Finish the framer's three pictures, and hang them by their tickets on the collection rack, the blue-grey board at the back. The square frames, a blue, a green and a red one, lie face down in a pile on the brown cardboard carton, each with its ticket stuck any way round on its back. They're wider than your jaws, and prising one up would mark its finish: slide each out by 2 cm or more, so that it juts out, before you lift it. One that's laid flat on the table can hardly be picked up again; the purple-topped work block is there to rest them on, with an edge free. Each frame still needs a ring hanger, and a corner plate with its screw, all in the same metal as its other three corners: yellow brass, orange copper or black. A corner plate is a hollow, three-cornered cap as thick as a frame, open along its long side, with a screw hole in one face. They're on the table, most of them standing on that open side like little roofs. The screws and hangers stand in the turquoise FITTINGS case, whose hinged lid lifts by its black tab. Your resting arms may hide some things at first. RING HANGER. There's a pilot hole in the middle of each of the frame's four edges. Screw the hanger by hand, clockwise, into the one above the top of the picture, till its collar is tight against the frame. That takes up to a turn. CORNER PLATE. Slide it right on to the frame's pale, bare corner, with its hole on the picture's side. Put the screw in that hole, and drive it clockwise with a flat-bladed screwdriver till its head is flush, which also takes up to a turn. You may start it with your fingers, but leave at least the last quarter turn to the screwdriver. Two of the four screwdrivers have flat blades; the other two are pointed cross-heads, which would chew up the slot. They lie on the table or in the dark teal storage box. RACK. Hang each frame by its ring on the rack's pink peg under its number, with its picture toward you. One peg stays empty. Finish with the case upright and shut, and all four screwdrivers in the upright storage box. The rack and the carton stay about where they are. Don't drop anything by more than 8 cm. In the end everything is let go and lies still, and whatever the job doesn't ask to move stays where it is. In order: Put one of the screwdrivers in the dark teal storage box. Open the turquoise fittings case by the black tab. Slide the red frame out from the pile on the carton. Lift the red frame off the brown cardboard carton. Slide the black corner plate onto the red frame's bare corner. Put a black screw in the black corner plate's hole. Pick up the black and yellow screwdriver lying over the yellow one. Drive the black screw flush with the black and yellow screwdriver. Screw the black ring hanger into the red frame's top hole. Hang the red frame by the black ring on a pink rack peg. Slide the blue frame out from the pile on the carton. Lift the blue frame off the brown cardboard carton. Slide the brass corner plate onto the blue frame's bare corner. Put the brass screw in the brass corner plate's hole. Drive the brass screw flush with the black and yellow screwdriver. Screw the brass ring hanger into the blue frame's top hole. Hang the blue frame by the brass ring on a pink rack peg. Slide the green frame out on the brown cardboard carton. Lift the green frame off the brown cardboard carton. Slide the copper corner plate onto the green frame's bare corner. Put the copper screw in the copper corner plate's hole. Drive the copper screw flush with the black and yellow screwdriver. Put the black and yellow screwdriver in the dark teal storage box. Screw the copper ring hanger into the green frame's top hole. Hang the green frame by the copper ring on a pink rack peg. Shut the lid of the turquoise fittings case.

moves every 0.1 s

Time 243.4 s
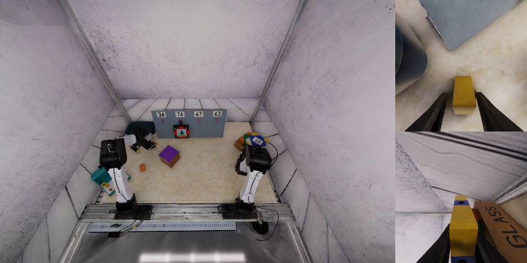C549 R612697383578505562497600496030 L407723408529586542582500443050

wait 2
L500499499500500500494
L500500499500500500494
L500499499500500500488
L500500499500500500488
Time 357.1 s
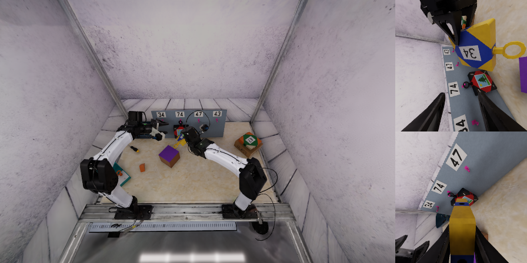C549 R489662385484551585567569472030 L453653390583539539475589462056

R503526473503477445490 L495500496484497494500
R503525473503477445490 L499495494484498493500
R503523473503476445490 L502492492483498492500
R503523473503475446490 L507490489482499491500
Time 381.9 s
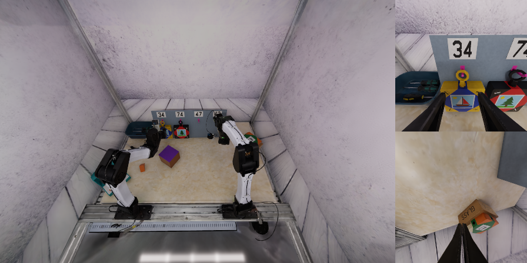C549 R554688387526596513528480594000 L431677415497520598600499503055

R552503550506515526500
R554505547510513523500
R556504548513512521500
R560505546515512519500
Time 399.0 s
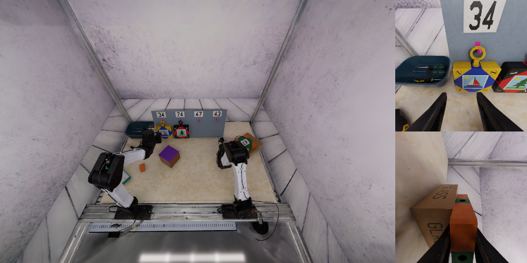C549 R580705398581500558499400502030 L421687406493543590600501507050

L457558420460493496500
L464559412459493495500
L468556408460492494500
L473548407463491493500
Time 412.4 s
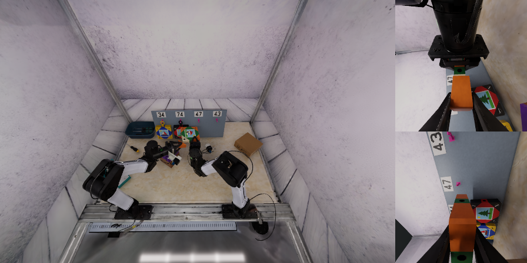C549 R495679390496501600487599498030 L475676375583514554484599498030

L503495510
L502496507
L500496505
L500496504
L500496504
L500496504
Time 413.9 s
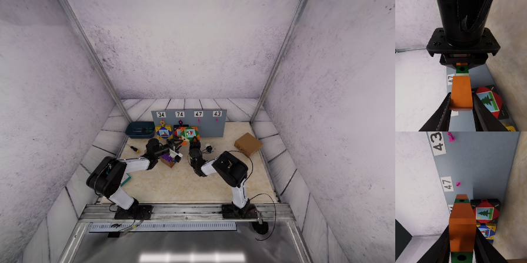C549 R496679390496501600488599498030 L476675379583513554486599497030

L502502505
L501501503
R497499500
R497499499
R497499499
R497499500
R497500499
R497499499
R497499499
R497499499
R497499499
R497499500
R497499499
R497499499 L499502501
R498499500 L499504501499499501500
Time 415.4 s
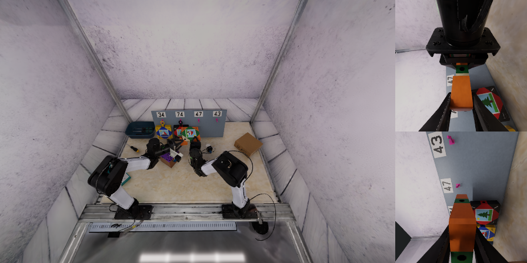C549 R496680390498502600488599498030 L477675379584513553486599497030

R498499500 L499504501
R497498499 L499503500
R498498499 L499503501
R498498500 L499503501
R498499499 L499503501
R498499500 L499503501
R498499500 L499503501
R498499500 L499503501
R498499499 L499503501
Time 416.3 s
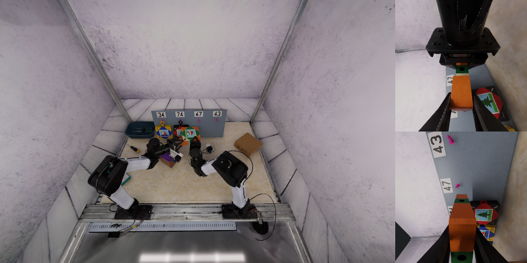C549 R496680390497502600488599498030 L477676379583513553486599497030

R498499499 L499503501
R498499499 L499503501
R498499499 L499502500
R498499499 L499502500
R499498499 L499502500
R499498499
R499498499
R499498500
R499498500
R499498500
R499498500
R499498500
R499498500 L498501498
R499498500 L497501495501499499500
R499498500 L495500493
R499498500 L495500491
L496500492
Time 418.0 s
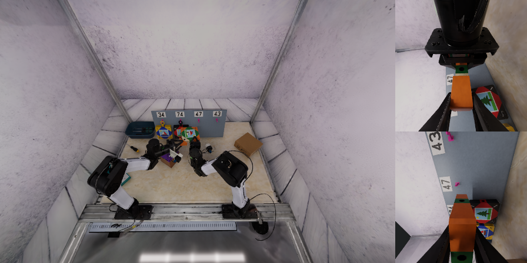C549 R495680390495502600489599497030 L476676379583513555486599497030

R502498500 L498500493
R503498500 L498500494
R503498500 L498500494
R503499500 L499500494
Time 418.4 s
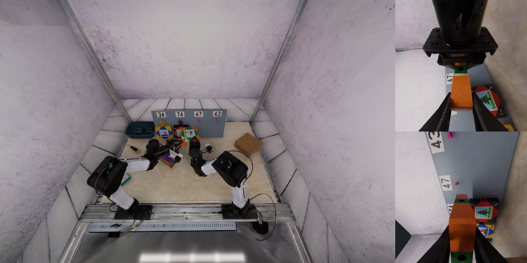C549 R493680390492502600488599497030 L475676379582513556486599497030

R504499500 L500499494
R513500505500507499490 L501498492500503499500
R519501508500509499490 L502498492500504499500
R517501506500508499490 L502499494500503499500
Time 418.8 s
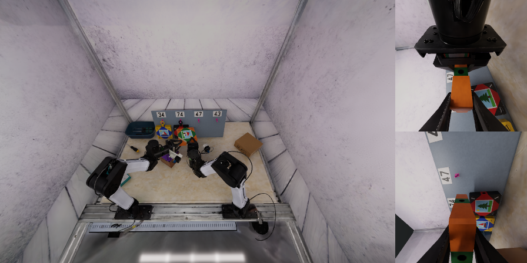C549 R491679388489501599487599498030 L475676379581513557486599498030

R516502506500508499490 L503499495500503499500
R514502505499507498490 L503500496
R510502504499505499490 L502500497
R505502502 L501501498
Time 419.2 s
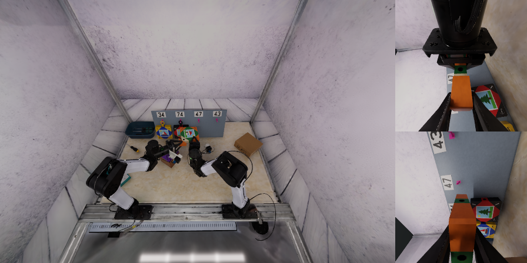C549 R495679390496500600487599499030 L475676378582512556486599498030

R500502501
R496503499 L500497501
R495504499499497498490 L500496502
R495504499499497498490 L500496502
R495504499499497498490 L500496501
R496504499499498498490 L500496501
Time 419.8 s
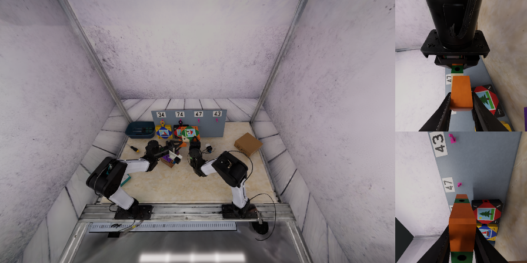C549 R496678390497500600486599500030 L475677377582513555486599497030

R497504499 L501496501
R498504499 L500496501
R499504499 L500496502
R499504500 L500497502
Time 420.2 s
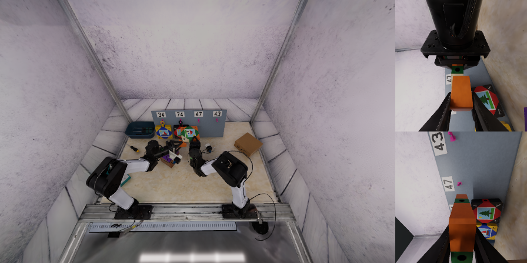C549 R495678390496500600487599499030 L475677377582513555486599497030

R500504500 L501496501
R500503500 L501496501
R500503500 L500494503
R500503500 L500491504502500499500
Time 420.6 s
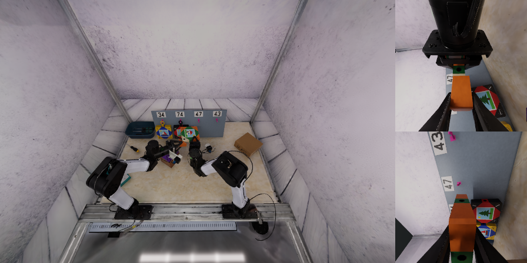C549 R495679390496500600488599499030 L475676378582512555487599498030

R501502500 L500492504
R500502500 L501496501
hold
hold
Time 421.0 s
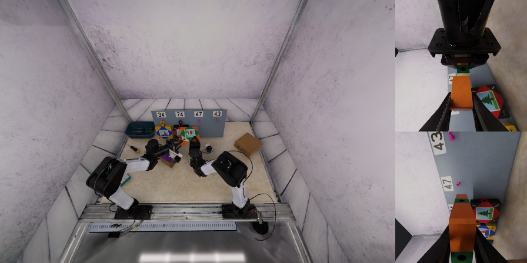C549 R495679390496501600488599499030 L475674378583511555487599499030

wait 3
L499503499
L498506499498500500500
L498507499
L498507499
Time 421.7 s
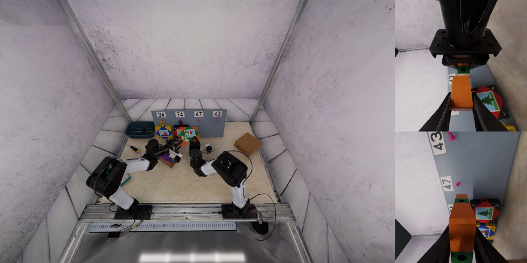C549 R495679390496501600488599499030 L476674378583511555488599499030

L498507499
L498507499
L498507499
L498507499
L498507499
L498507500
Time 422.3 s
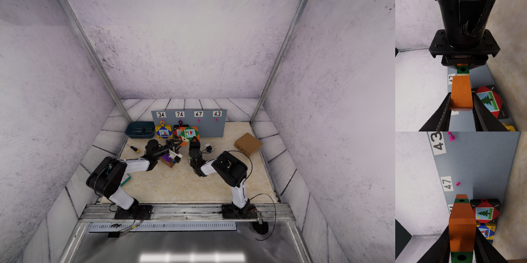C549 R495679390496501600488599499030 L475675378583511555488599498030

L499505500
L499504500
L500504500
L500504500
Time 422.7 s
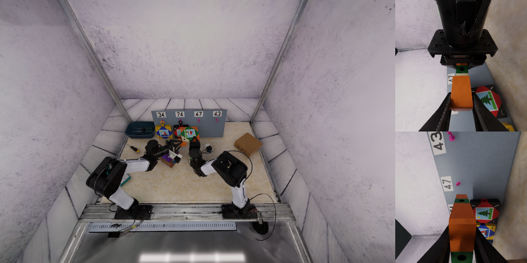C549 R495679390496501600488599499030 L475675378583511555488599498030

L500502501
L500502501
hold
hold
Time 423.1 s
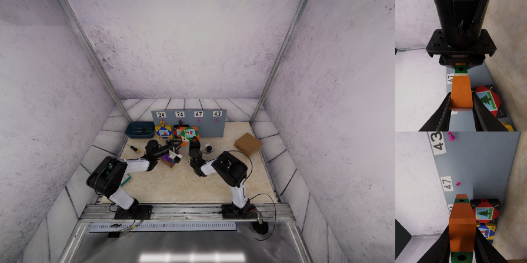C549 R495679390496501600488599499030 L475676378583512555487599498030

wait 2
L501500502
L503501504
L504501507
L504498508
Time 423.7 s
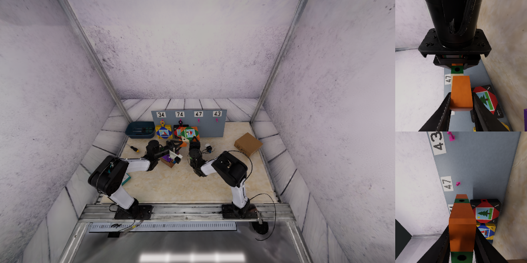C549 R495679390496501600488599499030 L475678379583514555487599496030

L504494507
L503492505
L502492505
L502492505
L502492505
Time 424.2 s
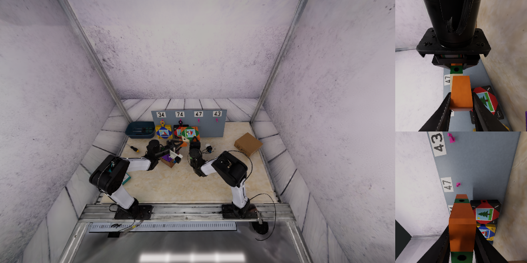C549 R496679390497501600488599499030 L476679379583514554487599496030

L502492505
L501492504
R498500499 L501492503
R497501499 L501494502
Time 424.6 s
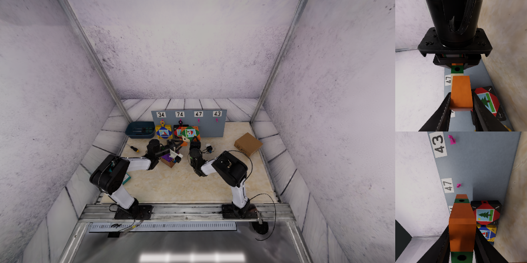C549 R496679390498500600488599499030 L476678379583513554487599496030

R497501499 L501495502
R497501498 L500496502
R497501498 L499496502
R497501498 L499496502
R497501499 L499496502
R497501499 L499496502
R497501499 L499497502
R497501499 L500497501
R497501499 L500497501
R497501499 L499497501
R497502499 L499497502
R497501499 L499497502
R498501499 L500497501
R498501499 L499497501
R498501499 L500495502
R498501499 L499493502502499500500
R498501499 L500491502
R498501499 L500489502503499499500
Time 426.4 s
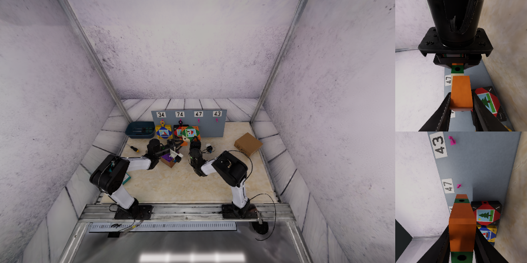C549 R497679391498500600487599499030 L476678380583513554487599496030

R497501499 L500489501503499499500
R497501499 L499489501504499499500
R497501499 L499489502504499499500
R497501499 L499489502504499499500
R497501498 L499489501504499499500
R497501498 L499489501504499499500
R497501499 L499490501503499499500
R497501499 L500490501503499499500
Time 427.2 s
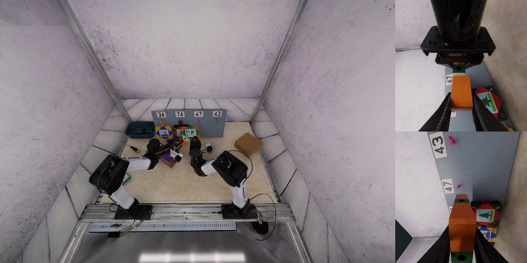C549 R497679391498500600487599499030 L476676380583513555487599497030

R498501499 L500493500
R498501499 L500496500
R502501500 L501498497
R512501504499505499490 L504497494501504500500
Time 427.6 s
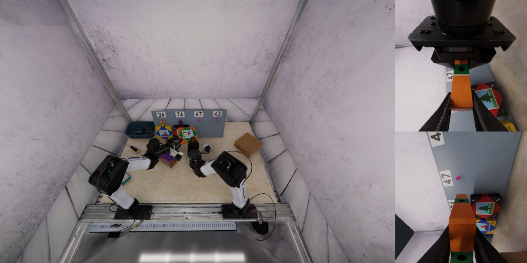C549 R492679389491500600487599499030 L475676382580512559487599497030

R515502505499506499490 L504497493501505500500
R515502505499506499490 L504497494501505499500
R513502504499506499490 L503498494501504500500
R511502503499505499490 L504498494501505500500
R510502503499505499490 L503498495501504500500
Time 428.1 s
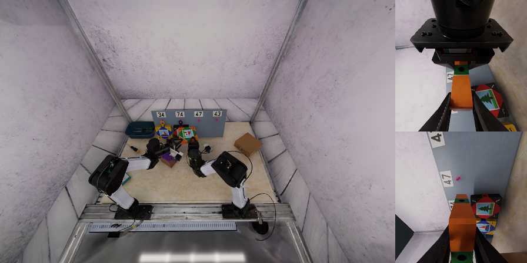C549 R492678389492500600487599499030 L475675381581512557487599498030

R509502503499504499490 L502498496501503499500
R507503502499503499490 L502499497
R504503501
R502503500
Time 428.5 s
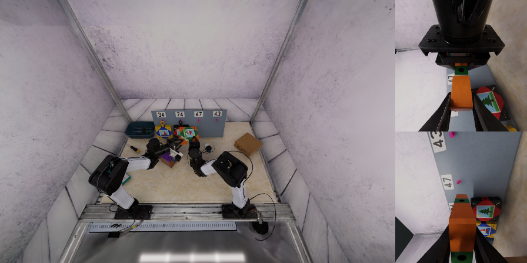C549 R494678390494500600487599499030 L476675380583512555487599498030

R501503500
R501503500
R501503500
R501503500
R500503500
R500503500
R500503500
R500503500
R500503500
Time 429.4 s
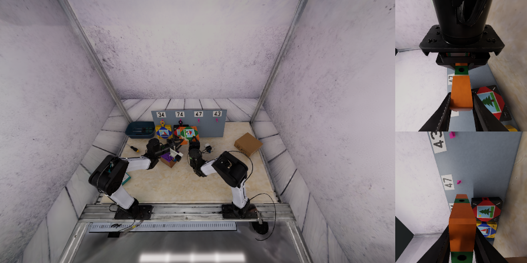C549 R494678390494500600487599499030 L476675380583511555487599499030

R500503500
R500503500
R500503500 L500501503
R500503500 L501502505
R500503500 L502503507
R500502500 L503504509499499501500
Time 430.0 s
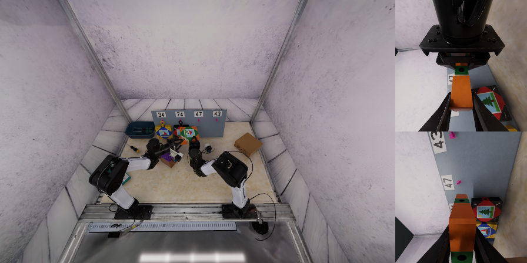C549 R494678390495501600487599499030 L476675380583511555488599499030

L503503509
L502502509
L501501508
L501501508
L502501508
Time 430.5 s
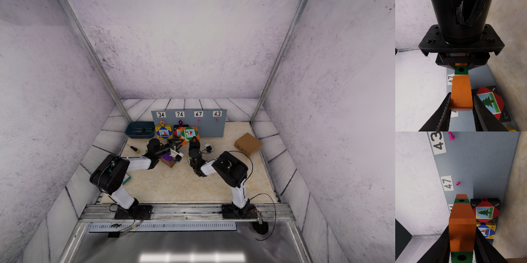C549 R495679390496501600488599498030 L477676381583511555488599499030

L502501507
R498500499 L501501506
R496500499 L500501504
R496500498 L500501503
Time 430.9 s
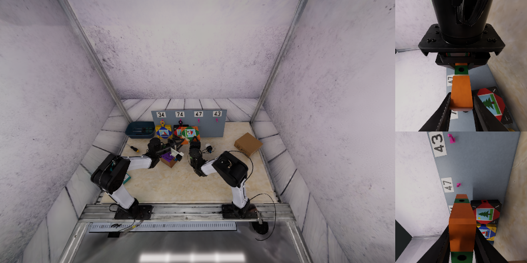C549 R496679390497501600488599499030 L478676381583512554487599498030

R496500499 L499501503
R497500499 L499501502
R497500499 L499501502
R497500499 L499501501
R497500499 L499501501
R497500499
R498500499
